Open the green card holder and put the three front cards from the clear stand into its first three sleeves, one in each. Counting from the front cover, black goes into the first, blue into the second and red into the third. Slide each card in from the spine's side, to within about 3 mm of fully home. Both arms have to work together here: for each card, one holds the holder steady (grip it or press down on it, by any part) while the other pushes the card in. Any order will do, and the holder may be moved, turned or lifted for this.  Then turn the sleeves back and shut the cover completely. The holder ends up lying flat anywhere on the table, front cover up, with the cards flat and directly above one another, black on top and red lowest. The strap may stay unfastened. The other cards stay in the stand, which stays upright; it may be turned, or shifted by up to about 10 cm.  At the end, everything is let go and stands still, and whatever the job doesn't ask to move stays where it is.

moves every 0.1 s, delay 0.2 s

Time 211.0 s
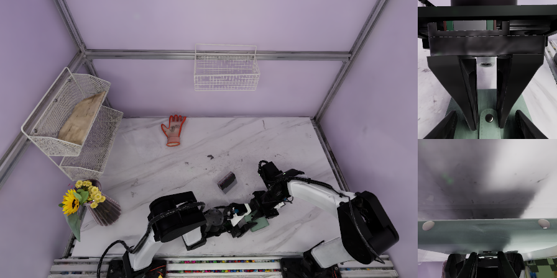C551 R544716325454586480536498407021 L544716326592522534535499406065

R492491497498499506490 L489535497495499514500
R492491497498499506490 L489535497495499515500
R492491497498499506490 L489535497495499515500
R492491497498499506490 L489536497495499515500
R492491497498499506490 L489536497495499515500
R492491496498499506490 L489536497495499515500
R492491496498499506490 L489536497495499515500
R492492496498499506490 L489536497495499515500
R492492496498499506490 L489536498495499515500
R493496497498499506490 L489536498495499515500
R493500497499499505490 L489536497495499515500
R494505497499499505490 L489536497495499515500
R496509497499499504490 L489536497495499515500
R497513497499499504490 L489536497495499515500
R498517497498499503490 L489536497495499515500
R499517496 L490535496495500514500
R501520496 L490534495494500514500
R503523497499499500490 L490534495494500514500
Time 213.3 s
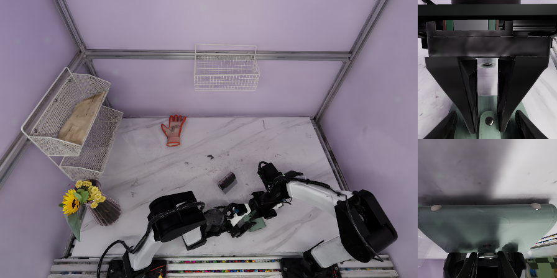C551 R542718325450585481535500406021 L543718326590525535536500407065

R506513497521498506490 L492524495495500509500
R506514497523497505490 L492527496493500509500
R505514498524496505490 L491529495492499510500
R505515499519495502490 L491532495491499511500
R505517500513495499490 L490534495490499512500
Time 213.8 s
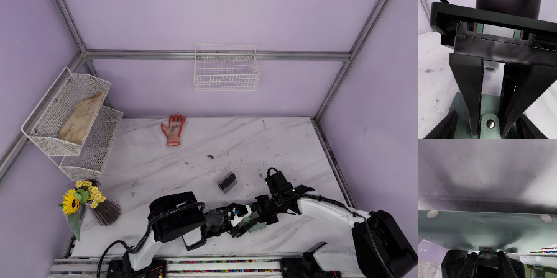C551 R542717325440580501530524408021 L544716326591522535535504406065

R504517501508495497490 L490534496490499512500
R504516502508495496490 L490532497490499511500
R504515502508495496490 L490530497491499510500
R504515503508496496490 L490529497491499510500
R505514503507496496490 L490528498491498509500
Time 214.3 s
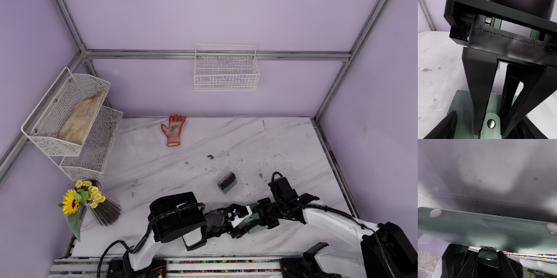C551 R542718324438579505530529409020 L544718325591525534534504406065

R505512503506496496490 L491527498491498509500
R506511503505498495490 L491526498492498508500
R507510502503499495490 L491524498492499508500
R507509502501501495490 L492521497492499507500
R508509501499503495490 L493519497492499506500
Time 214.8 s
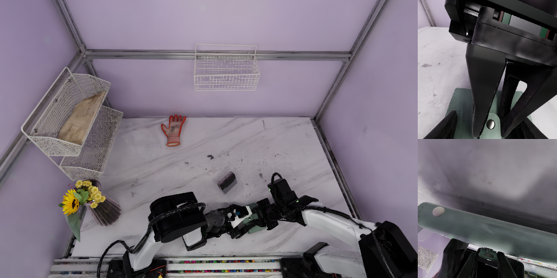C551 R541719324437577506535535413020 L543720326590528535535504406065

R509508501498504495490 L493518497493500506500
R509508501498504495490 L493517497494500506500
R508507501498504495490 L493517496494500506500
R508507501498504495490 L493517496494500506500
R508507500498504495490 L493517496494500506500
R507506500498504496490 L493517496494500506500
R507506500498504496490 L493517496494500506500
R507506500498504496490 L493517496494500506500
R507506500498503496490 L493517496494500506500
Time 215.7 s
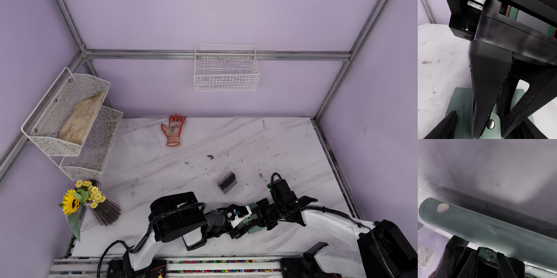C551 R541719324437577506536536414020 L543720326589528535536502407065

R506505499498503497490 L493517496496501506500
R505504499498503497493 L493516495497501506500
R504504499498503497493 L493516495497501506500
R504504499498503497493 L493516495498501506500
R505504500498503497490 L493516495498501506500
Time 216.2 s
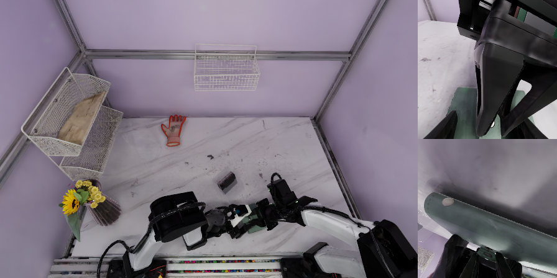C551 R541720324437578506537536414017 L543721326589529535537499407065

R505504500498504497490 L493516495498501506500
R505504500498503497490 L493516495498501506500
R505504500498503497490 L493516495498501506500
R505504500498504497490 L493516495498501506500
R505504500498503497490 L493516495498501506500
R505504500498503497490 L493516495498501506500
R504503500492504495490 L493516495498501506500
R503501499487503493490 L493516495498501506500
R502499500482503491490 L493516495498501506500
R502497500479504490490 L493517495498501507500
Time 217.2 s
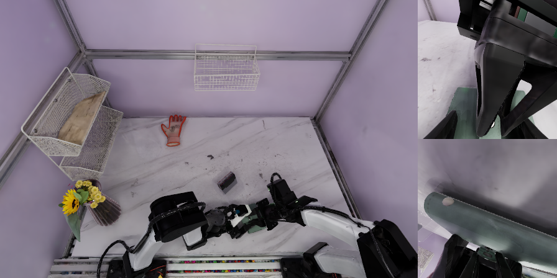C551 R541720324439579504538534414016 L543720326589528535537498407065

R503498497479505491490 L492520495498501509500
R503499496479505492490 L492522495498502510500
R502498496479506493490 L492524494498502511500
R501496496479506494490 L492524494498502511500
R501495498485506496495 L492522494498502510500
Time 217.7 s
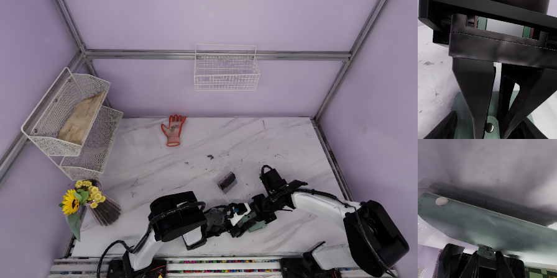C551 R541719324447584486542512410015 L543719327590526535537497407065

R502495498490506498495 L492520495499501509500
R502495499493505499495 L492519495499501509500
R501494499495505500504 L492516495499501507500
R501494499495504500500 L492516496499501507500
R501494499495504500500 L492516496499501507500
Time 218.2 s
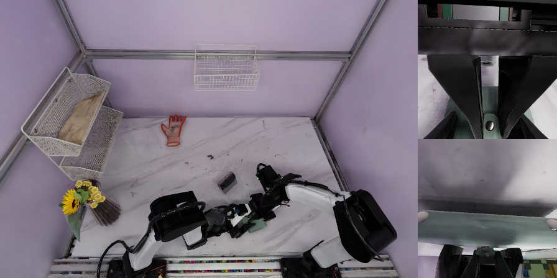C551 R541719324450584480541502409015 L543720326589529535537498407065

R501494499495504500500 L493515496499501506500
R500495499496503500500 L494514496498500506500
R499496499 L494513497498500505500
R497497498 L494514497498500505500
R497499495 L494513497498500505500
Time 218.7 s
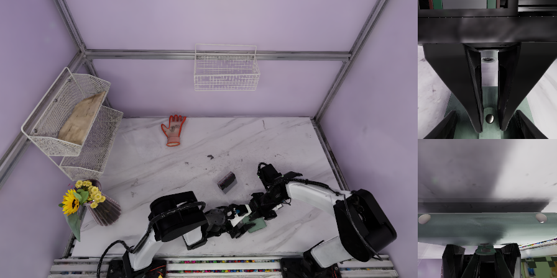C551 R542718325451585480536499407009 L543721326589529534536499407065

R497499496500498502500 L494513497498500505500
R498499496 L494513497498500505500
R498499497 L494513497498500505500
R498500497 L494514497498500505500
R499500497 L494513497498500505500
R499500497 L494513497498500505500
R499500497 L494514497498500505500
R500500498 L494513497498500505500
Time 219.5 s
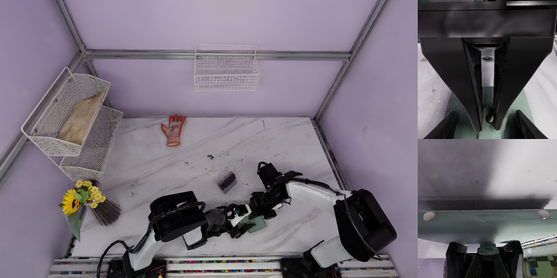C551 R542718325450584479536498407009 L543721326589529534536499407065

R501500498 L494513497498500505500
R501500498 L494513497498500505500
R501500498 L494513497498500505500
R501500498 L494513497498500505500
R501500498 L494513497498500505500
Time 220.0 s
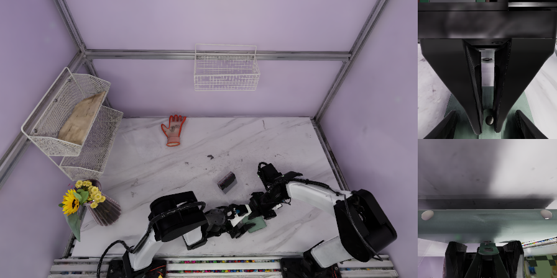C551 R541718325449584480536499407009 L543721326589529534536499407065

R501500498 L494513497498500505500
R501500498 L494513497498500505500
R501501498 L494513497498500505500
R507499501498499501500 L494513497498500505500
R512497503498500502500 L494513497498500505500
R514496503497499503500 L494513497498500505500
R512497502497500502500 L494514497498500505500
R511499503498499500505 L493514497498500505500
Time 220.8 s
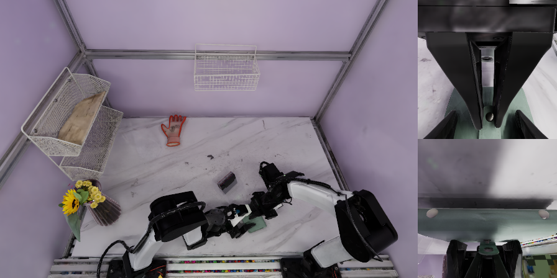C551 R543717325447582479537500407009 L543721326589529534536499407065

R510501505 L494513497498500505500
R512502507 L494513497498500505500
R512502510500501499500 L494513498498500505500
R509503514 L495512498498500505500
R506502515503500501500 L495512498498500505500
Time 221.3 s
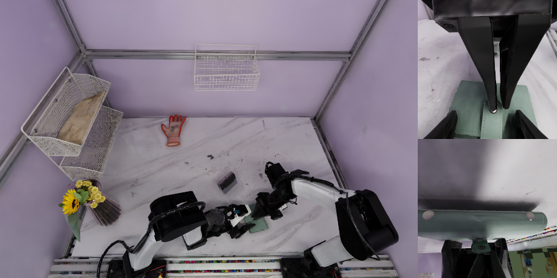C551 R547717323447581474537495407005 L543721326589529534536499407065

R500500500500500500500 L495512497498500505500
R500500500 L495513498498500505500
L495512498498500505500
R499499506 L495513498498500505500
R498499509503501501500 L495512497498500505500
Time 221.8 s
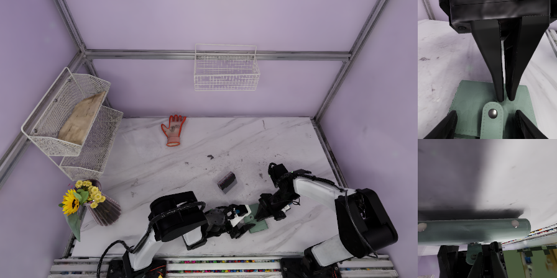C551 R550717322447580472537492408005 L543721326589529534536499407065

R498499509503501501500 L495512497498500505500
R498499509503501501500 L495512498498500505500
R498499510503501501500 L495513498498500505500
R498500513505503501514 L495513498498500505500
R498501516506505501500 L495513497498500505500
R497501517507506502496 L495512498498500505500
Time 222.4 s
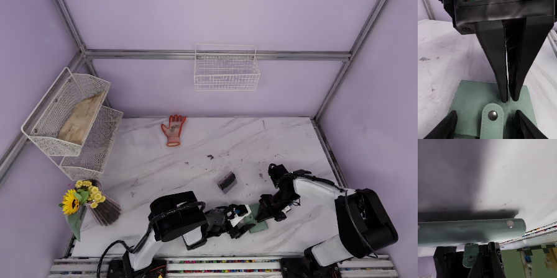C551 R550717321447580472537492408010 L543721326589529534536499407065

R498502516507507501490 L495512498498500505500
R499503516506508501500 L495512498498500505500
R500503516506508501500 L495512497498500505500
R500502514505507501500 L495513497498500505500
R500501511504505501500 L495513498498500505500
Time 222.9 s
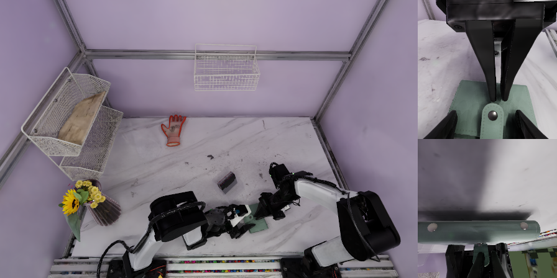C551 R549718325444580479532497405005 L543721326589529534536499407065

R500501509503503500500 L495513498498500505500
R500501508503502500500 L495512498498500505500
R500501507502502500500 L495512497498500505500
R500501507502502500500 L495512498498500505500
R500501506 L495513498498500505500
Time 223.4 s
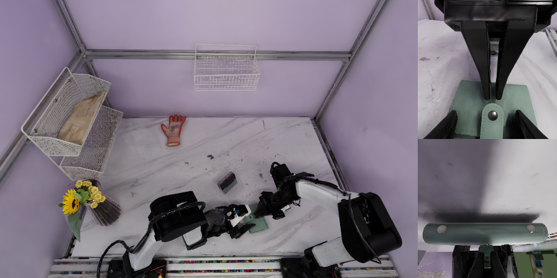C551 R549718326443580482530499404005 L543721326589529534536499407065

R500501504 L495513498498500505500
R501501502 L495512498498500505500
L495512498498500505500
L495512497498500505500
L495512497498500505500
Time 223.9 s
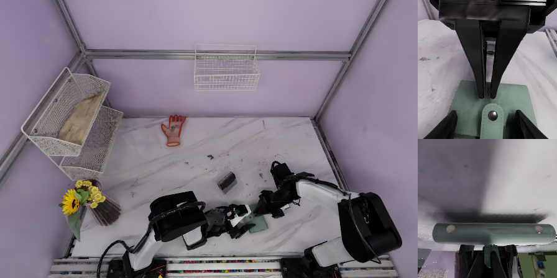C551 R549718328443580484528501404005 L543721326589529534536499407065

L495512498498500505500
R495501494 L495513498498500505500
R489502488498499499500 L495512498498500505500
R483501486 L495512497498500505500
R478498488 L495513498498500505500
R484497494 L495512498498500505500
R485497497 L495513498498500505500
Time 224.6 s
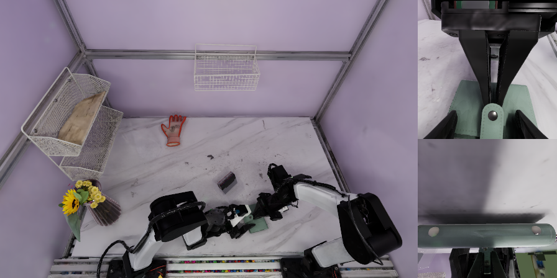C551 R545719324444581482529498404005 L543721326589529534536499407065

R487498498 L495512497498500505500
R487498497 L495512497498500505500
R488498497 L495512498498500505500
R489498497 L495512498498500505500
R490498497500500501500 L495512498498500505500
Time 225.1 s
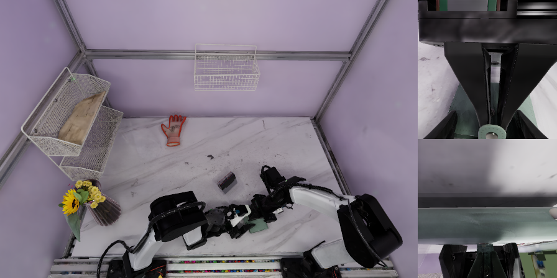C551 R541719323444581482528498404005 L543721326589529534536499407065

R490498497 L495513497498500505500
R490498497 L495513498498500505500
R490499497 L495512498498500505500
R492499498 L495512498498500505500
R494499499 L495512497498500505500
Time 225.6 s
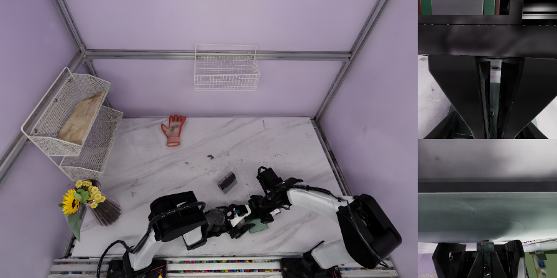C551 R538718322444581482528498404005 L543721326589529534536499407065

R496499499 L495512498498500505500
R497499498 L495513498498500505500
R497499498 L495513498498500505500
R497499498 L495512497498500505500
R497499499 L495512497498500505500
